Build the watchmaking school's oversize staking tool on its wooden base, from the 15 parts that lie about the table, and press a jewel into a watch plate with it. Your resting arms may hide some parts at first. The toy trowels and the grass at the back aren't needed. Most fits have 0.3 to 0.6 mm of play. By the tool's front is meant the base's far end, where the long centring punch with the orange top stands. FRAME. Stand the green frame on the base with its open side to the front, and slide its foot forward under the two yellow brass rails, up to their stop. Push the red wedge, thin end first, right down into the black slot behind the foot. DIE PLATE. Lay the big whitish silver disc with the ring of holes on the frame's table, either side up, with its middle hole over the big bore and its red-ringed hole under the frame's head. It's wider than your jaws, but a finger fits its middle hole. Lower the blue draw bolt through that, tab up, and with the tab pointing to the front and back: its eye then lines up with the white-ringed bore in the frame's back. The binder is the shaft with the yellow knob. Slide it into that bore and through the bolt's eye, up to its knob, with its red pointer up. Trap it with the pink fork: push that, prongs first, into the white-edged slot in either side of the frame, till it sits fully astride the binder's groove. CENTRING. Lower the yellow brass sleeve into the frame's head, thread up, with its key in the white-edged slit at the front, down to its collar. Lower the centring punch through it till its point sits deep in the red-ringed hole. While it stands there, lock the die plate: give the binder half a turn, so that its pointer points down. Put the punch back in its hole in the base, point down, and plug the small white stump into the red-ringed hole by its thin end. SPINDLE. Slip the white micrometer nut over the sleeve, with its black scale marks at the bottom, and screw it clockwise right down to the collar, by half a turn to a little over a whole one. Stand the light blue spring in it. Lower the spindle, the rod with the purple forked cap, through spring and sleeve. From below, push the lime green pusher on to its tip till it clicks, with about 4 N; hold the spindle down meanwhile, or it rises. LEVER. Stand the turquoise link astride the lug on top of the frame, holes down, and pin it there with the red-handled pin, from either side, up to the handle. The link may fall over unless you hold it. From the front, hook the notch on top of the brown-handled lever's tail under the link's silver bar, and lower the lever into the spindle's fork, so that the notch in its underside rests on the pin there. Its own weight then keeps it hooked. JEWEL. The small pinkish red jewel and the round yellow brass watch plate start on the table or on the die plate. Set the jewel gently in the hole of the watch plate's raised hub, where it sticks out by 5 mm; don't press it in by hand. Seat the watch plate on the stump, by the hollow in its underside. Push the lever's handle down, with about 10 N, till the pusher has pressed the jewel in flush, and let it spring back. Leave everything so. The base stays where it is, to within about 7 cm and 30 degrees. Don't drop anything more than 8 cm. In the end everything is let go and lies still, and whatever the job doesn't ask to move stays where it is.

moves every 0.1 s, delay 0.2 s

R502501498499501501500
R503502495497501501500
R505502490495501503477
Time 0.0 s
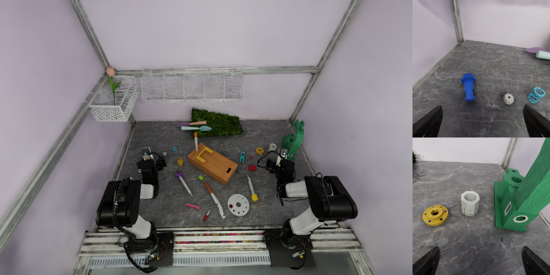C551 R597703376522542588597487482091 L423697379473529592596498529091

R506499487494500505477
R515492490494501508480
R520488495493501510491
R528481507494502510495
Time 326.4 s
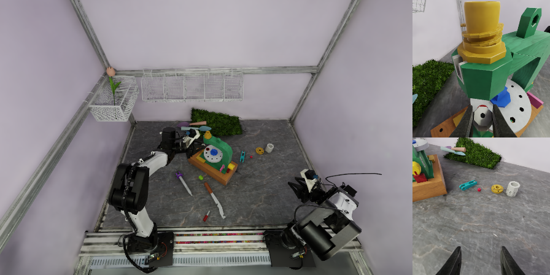C551 R600688336450543575583499556042 L498675379593524529530499405020

L509513508499500500500
L508513507
L507513506
L507513505
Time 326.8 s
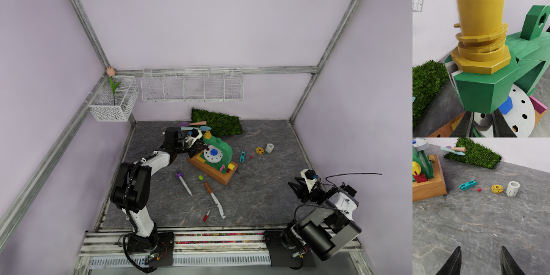C551 R600688336450543575583499556042 L500676380593524529530499405020

L505512504
L504512505
L502512505
L502512505
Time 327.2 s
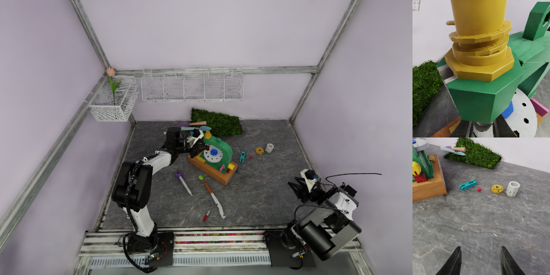C551 R600688336450543575583499556042 L501676380593523529530499405020

L502512504
L502512504
L502510503
L501506502
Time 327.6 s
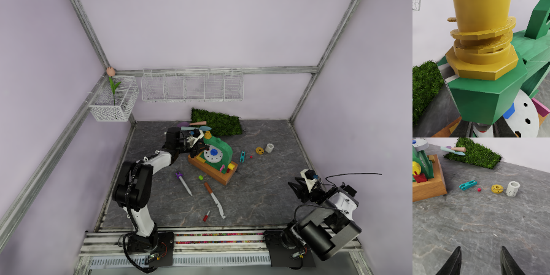C551 R600688336450543575583499556042 L501678380593524529530498405020

L501502501
hold
hold
hold
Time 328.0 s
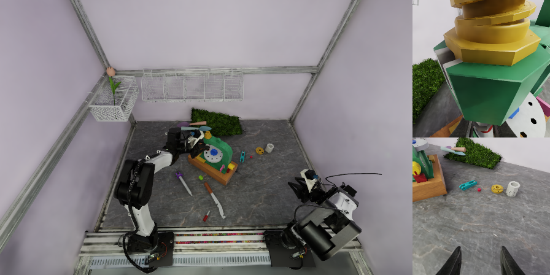C551 R600688336450543575583499556042 L502679381593524529531499405020

hold
L500501499
L500500498
L500500498
L500499497500501501500
L500501498
L499502498
L499503498
L500504498
L500505498
L500506498
L500506498
L499506498
L499506498
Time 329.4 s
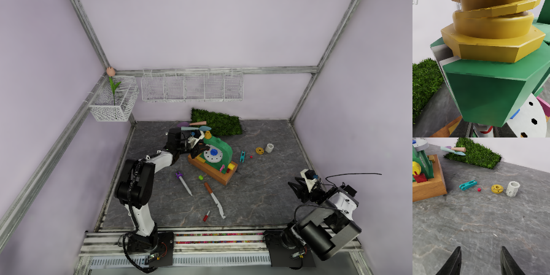C551 R600688336450543575583499556042 L502679381593524529530498405020

L498506497
L499506497
L499507497
L500508497
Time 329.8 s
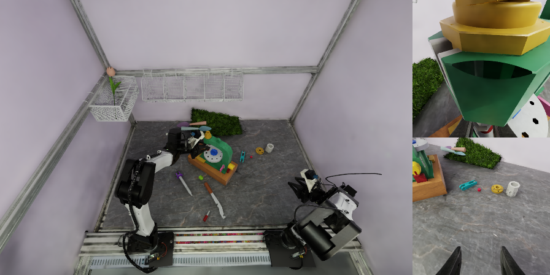C551 R600688336450543575583499556042 L502680381593524529530498405020

L500509497
L499509496
L498508496
L498508495
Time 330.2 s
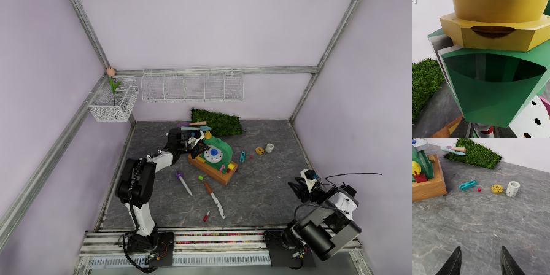C551 R600688336450543575583499556042 L502680381593524529530499405020

L498508495
L498508495
L499508495
L498508495
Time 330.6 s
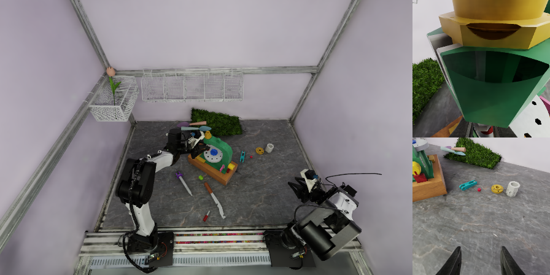C551 R600688336450543575583499556042 L502681381593524529530499405020

L499506496
L499505497
L499505497
L499505497
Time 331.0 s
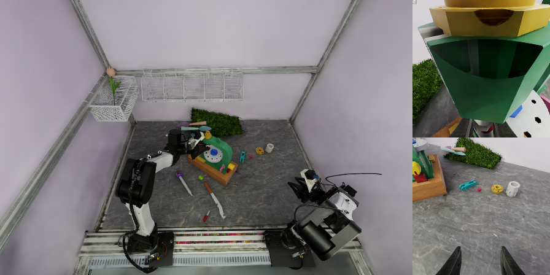C551 R600688336450543575583499556042 L502681381593523529530501405020

L499505497497500500500
L500500500500500500500
hold
hold
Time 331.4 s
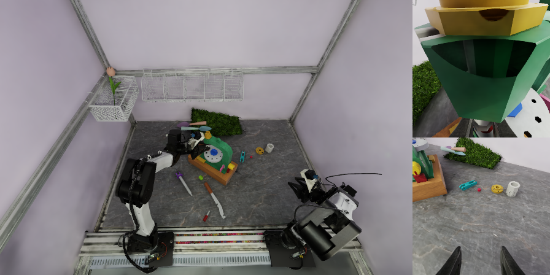C551 R600688336450543575583499556042 L502681381593523529530502405020

hold
L500500500500500500519
L500500500500500500519
L500499501500500500511
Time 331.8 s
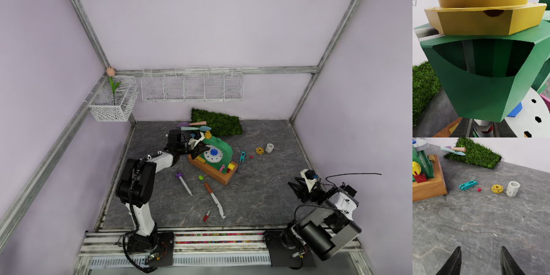C551 R600688336450543575583499556042 L502681381593523529530501405028

L500495503
L501495503
L501494503
L501494503
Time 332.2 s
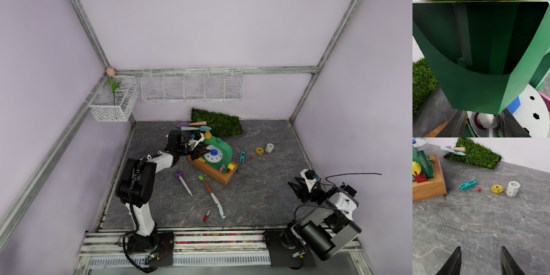C551 R600688336450543575583499556042 L502682380593524529530499405039

L500494503
L501494503
L501495503
L501495502
L500497502
L500498501
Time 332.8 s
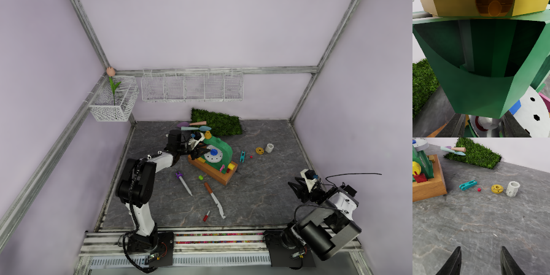C551 R600688336450543575583499556042 L502681381593524529530500404039

hold
hold
hold
hold
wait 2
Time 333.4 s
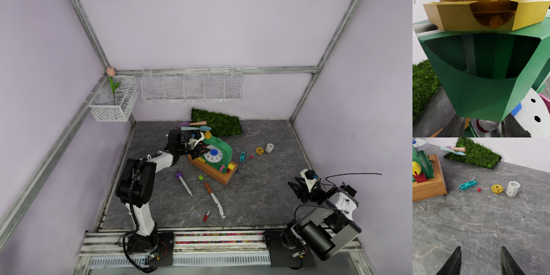C551 R600688336450543575583499556042 L502681381593523529530501404039

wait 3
L500500500
L501501499
L501501499500500500495
L500501499500500500495
L500502499500500500494
L500502499499499500495
L499503500499499500494
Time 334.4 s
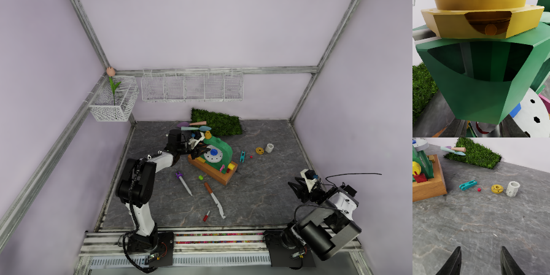C551 R600688336450543575583499556042 L502681381593523528529501404033

L499503499
L499504499
L500504498
L500504498
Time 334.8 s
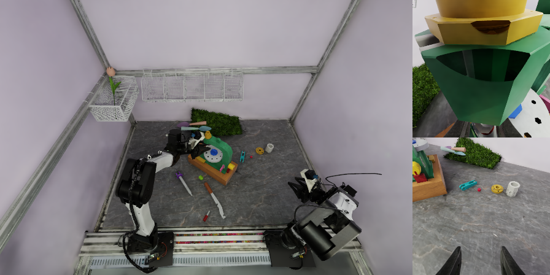C551 R600688336450543575583499556042 L502680381593523529530502404027

L500504498
L500503498498500500495
L500502498499500500495
hold
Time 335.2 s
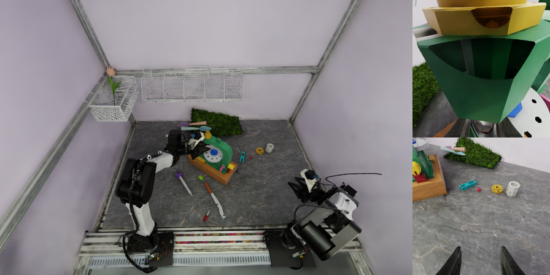C551 R600688336450543575583499556042 L502681381593523529530502405024

hold
hold
hold
hold
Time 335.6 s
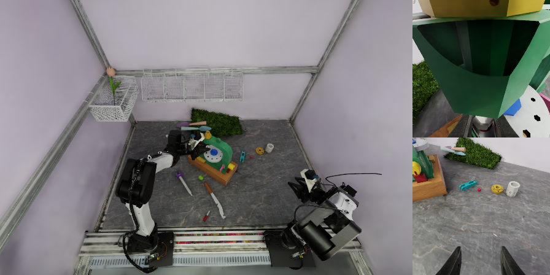C551 R600688336450543575583499556042 L502682380593523529530501405023

hold
L500498500
L500497500
L500496500
L500495500
L500495500
L500495500
L500495500
L500495500
L500495500
L500495500
L500495500
L500495500
L500494500
L500494501
L501495501
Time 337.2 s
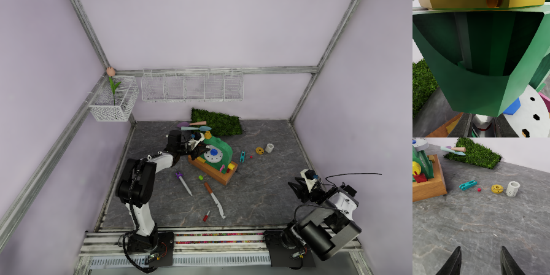C551 R600688336450543575583499556042 L502682380593524529530500405023

L501497501
hold
L500500500500500500495
L500500500500500500495
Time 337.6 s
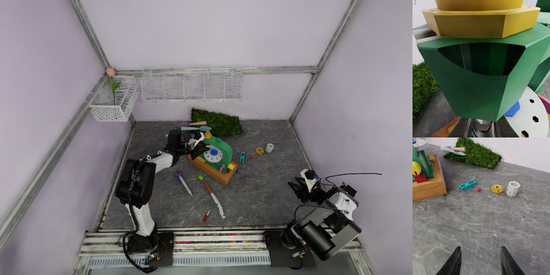C551 R600688336450543575583499556042 L502681380593523529530501405023

L500500500500500500494
L500500500500500500495
L500500500500500500495
L500499500500500500507
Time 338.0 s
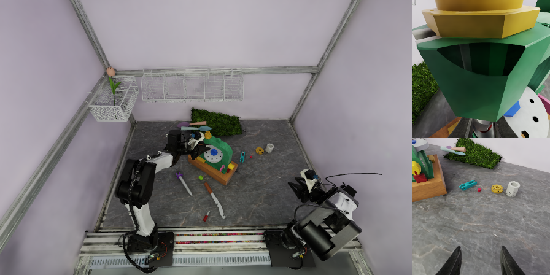C551 R600688336450543575583499556042 L502681380593523529530501405021

hold
hold
hold
hold
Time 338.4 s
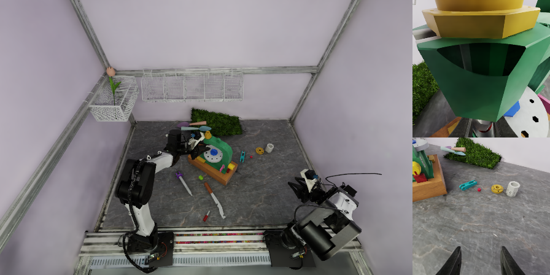C551 R600688336450543575583499556042 L502680380593523529530501405021

hold
hold
L500500499
L500500499
L500499499
hold
L500501499
hold
L500502499
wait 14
L499501500
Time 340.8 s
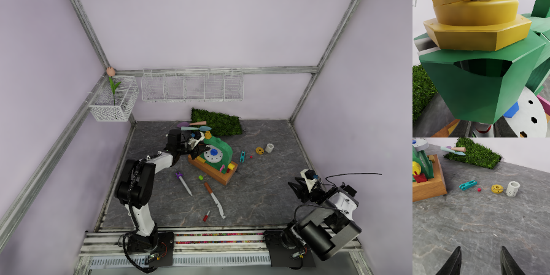C551 R600688336450543575583499556042 L502680380593523529530501405021

L500502500
L500503500
L501503500
L501503501
L501504501
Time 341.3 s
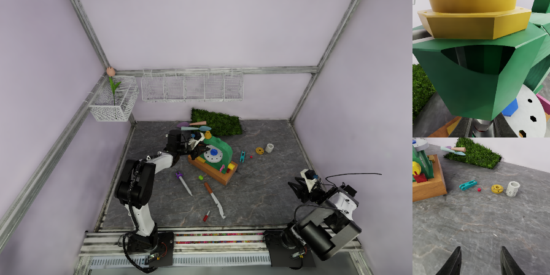C551 R600688336450543575583499556042 L502681380593524529530500405021

L500504501
L500505501
L500506502
L500506502
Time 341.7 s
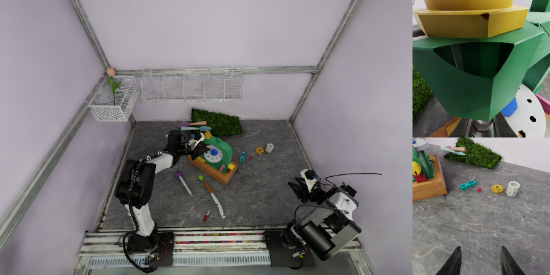C551 R600688336450543575583499556042 L502681380593523529530501405021

L500506502
L500506502
L500506502
L500506502
L500506501
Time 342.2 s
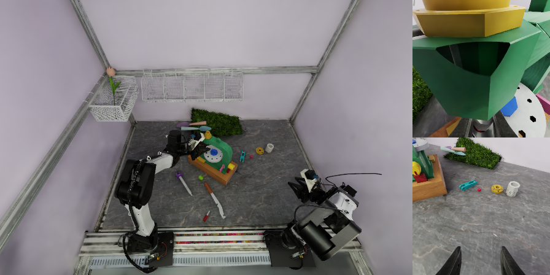C551 R600688336450543575583499556042 L502681380593523529530502405021

L500506501
L500506501
L499505501
L499505500
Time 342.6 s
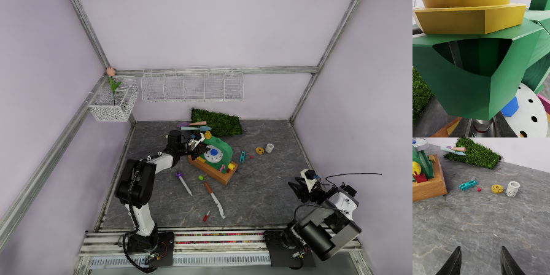C551 R600688336450543575583499556042 L502681380593522530530502405021

L500500500500500500500
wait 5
L498500501
L497499501499499500500
L497499501
L498498500
L499498500
L499498499498500501500
L499498499
L499498499
L499498499
L499498499
L499498499
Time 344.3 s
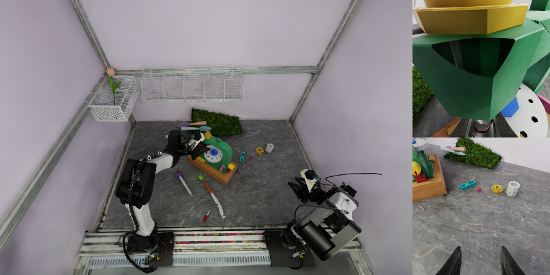C551 R600688336450543575583499556042 L502681380593523529530502405021

L499498499
L499498499
L499498499
L499497500
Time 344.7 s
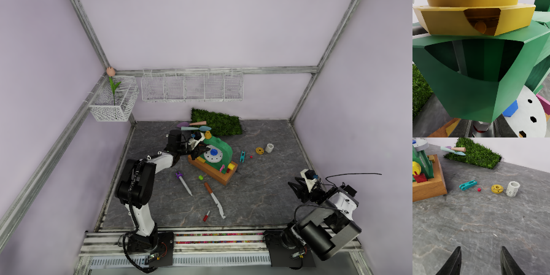C551 R600688336450543575583499556042 L503681380593524529530500404021

L499498500
L499498500
L499498500
L499498500
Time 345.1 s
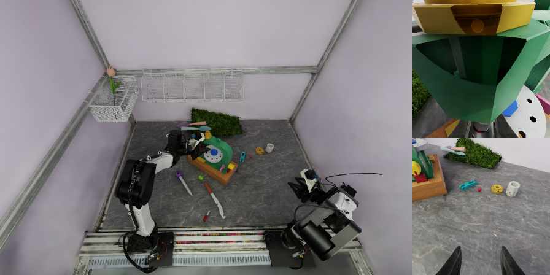C551 R600688336450543575583499556042 L502681380593524529530500404021

L499498500
L499498500
L499498500
L499498500
L499498500
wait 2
L500499500
L500501500
L502502500
L503503499
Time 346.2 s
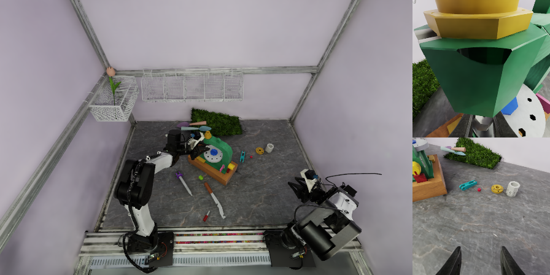C551 R600688336450543575583499556042 L502681380592524529530500405021

L503504500
L503505500
L503506500
L503507499
L503507500
L503507500
L503507499
L503508500
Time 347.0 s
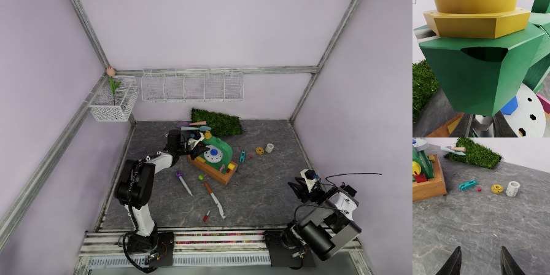C551 R600688336450543575583499556042 L502681380592524530530500405021

L503508500
L503507500
L503507500
L502507500
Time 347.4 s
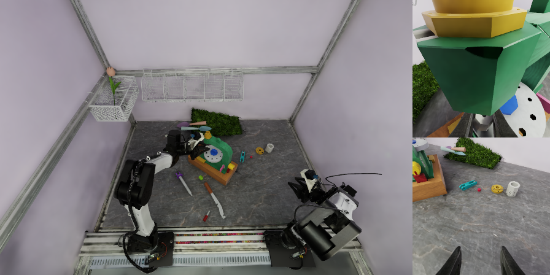C551 R600688336450543575583499556042 L502681380593523530530501405021

L501507500
L500507500
L500507500
L499506500
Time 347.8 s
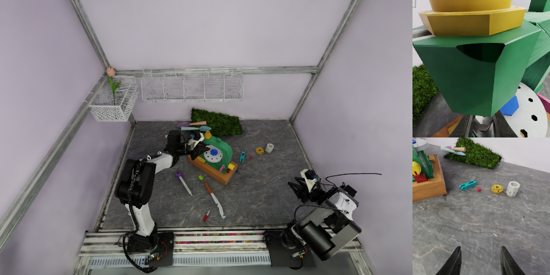C551 R600688336450543575583499556042 L502681380593522529529503404021

L500500500500500500500
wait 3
L500499500498500500500
L500498500497500499500
L500498500495500498500
L500497500493500498500
L500497500491500497500
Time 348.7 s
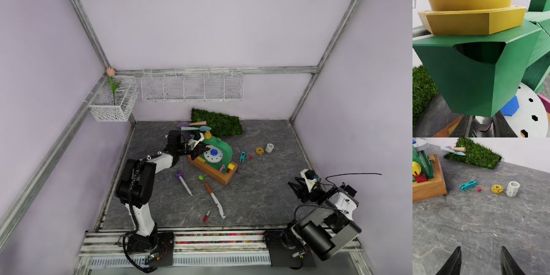C551 R600688336450543575583499556042 L502681380593522529529502404021

L501497500490501497500
L501497499490501497500
L501497499491501497500
L500497500493501498500
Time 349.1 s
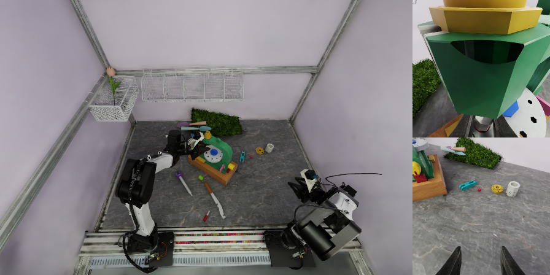C551 R600688336450543575583499556042 L502681380594522528529495405021

L500495500495501498500
L500493500497501498500
L500492500
L500492500
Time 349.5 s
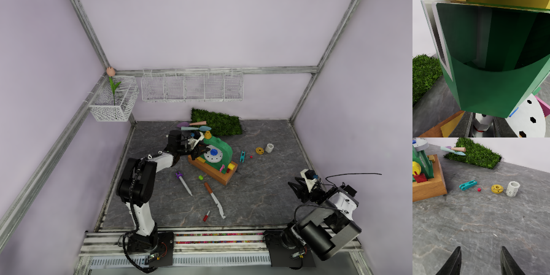C551 R600688336450543575583499556042 L502682380593523527530490405021

L500492499
L500492499
L500492499
L500492499502502499500
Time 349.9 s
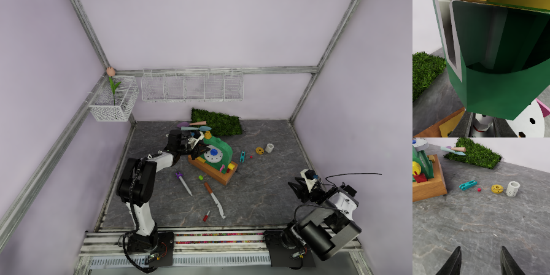C551 R600688336450543575583499556042 L502682380593523527530488406021

L501492499502502499500
L501493500503502499500
L501493500503501499500
L501495500503501499500
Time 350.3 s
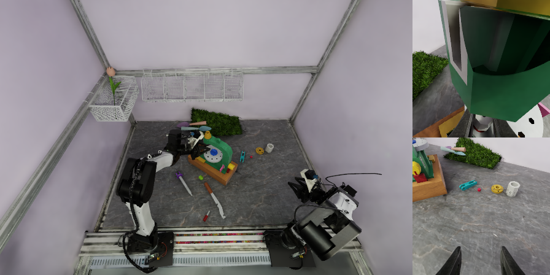C551 R600688336450543575583499556042 L502681380594523526529487405021

L501496500
L501496500
L501497500
hold
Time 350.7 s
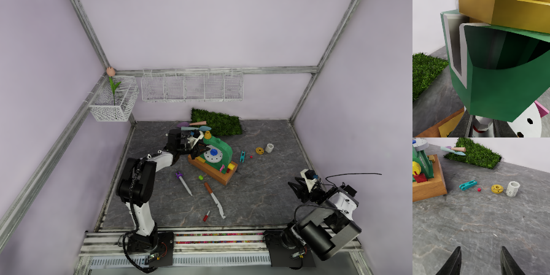C551 R600688336450543575583499556042 L502681380594522525528488405021

L500499502
L500500503501497501500
L500500503501497502500
L499500503501497502500
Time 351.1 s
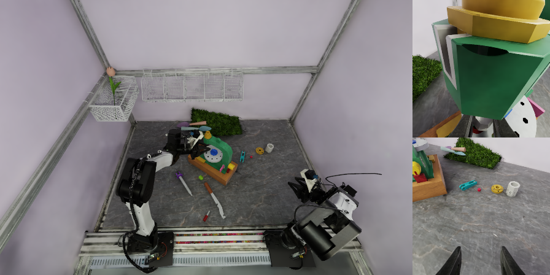C551 R600688336450543575583499556042 L502680379595521524527488404021

L499500503501497501500
L499500502
hold
hold
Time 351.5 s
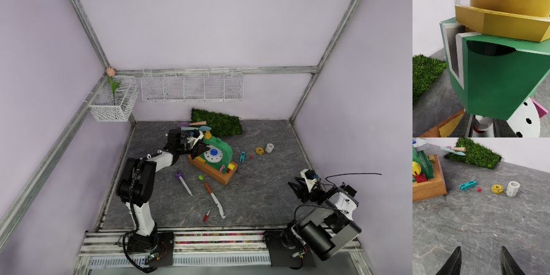C551 R600688336450543575583499556042 L502680380594522526529489405021

L499501499
L499502498
L500504499
L501504499
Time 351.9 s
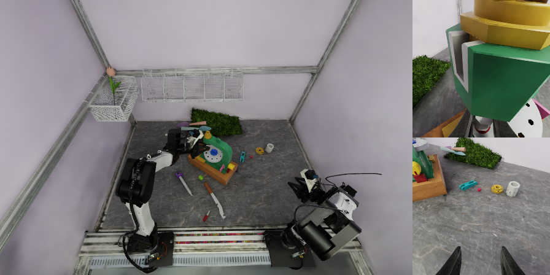C551 R600688336450543575583499556042 L502680380594521527530490405021

L501503500
L501505500
L500506500
L500507500
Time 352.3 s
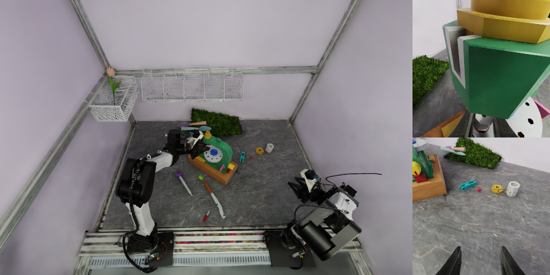C551 R600688336450543575583499556042 L502680380594521527530490405021

L500508500
L500508500
L500508500
L500508501
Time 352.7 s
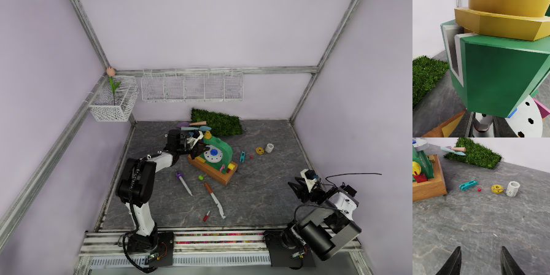C551 R600688336450543575583499556042 L502680380594521527530491405021

L500508501
L500508500
L500508500
L500508500
L500507500
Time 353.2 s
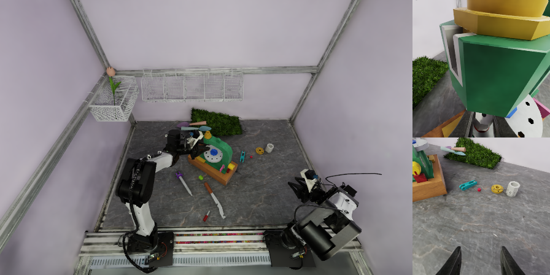C551 R600688336450543575583499556042 L502680380594521527530491405021

L500506500
L500506499
L500506499
L500506499
